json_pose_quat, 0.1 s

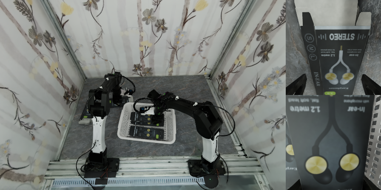R 283 -12 59, 2 20 -98, 100 -8 0, 71. L 455 263 32, 0 1 -100, -99 -16 0, 94. Camera -155 44 883, 61 3 -79, 2 -100 -2
{"right": {"position": [0.283, -0.012, 0.059], "rotation": [0.068, -0.731, -0.675, -0.074], "gripper": 0.071}, "left": {"position": [0.455, 0.263, 0.032], "rotation": [0.003, -0.762, 0.647, 0.001], "gripper": 0.094}}

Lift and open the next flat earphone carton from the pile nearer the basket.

{"right": {"position": [0.281, -0.014, 0.049], "rotation": [0.069, -0.733, -0.673, -0.070], "gripper": 0.061}, "left": {"position": [0.456, 0.263, 0.021], "rotation": [0.003, -0.761, 0.649, 0.006], "gripper": 0.095}}
